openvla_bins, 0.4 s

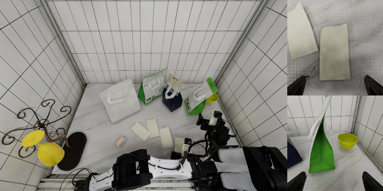R 398 127 774, 21 -63 75, 98 15 -15, 93. L 215 336 702, 10 8 99, 99 13 -11, 93. Camera 803, 0 -64 -77

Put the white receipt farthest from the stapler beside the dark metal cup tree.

128 128 128 128 128 128 255 127 137 138 127 128 129 255
